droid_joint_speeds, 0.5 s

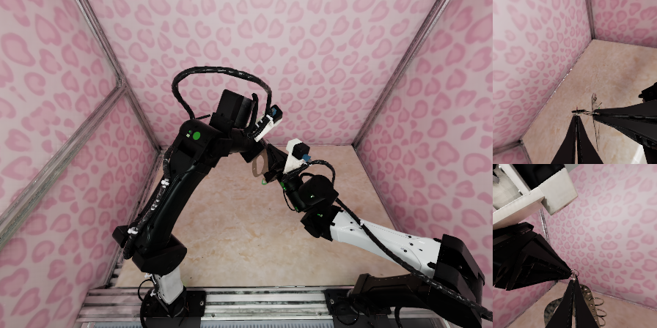R joints 47 82 55 45 19 4, 345 -9 400, 84 45 30, 51 -84 -17, 2. L joints -38 107 140 -71 0 25, 364 23 411, 63 -47 -61, -75 -57 -34, 2. Camera -49 60 800, 64 0 -77, -1 -100 -1

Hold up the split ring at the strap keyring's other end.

[0.00, 0.04, 0.05, -0.01, 0.00, 0.00, 1.00, 0.00, 0.00, 0.00, 0.00, 0.00, 0.00, 1.00]
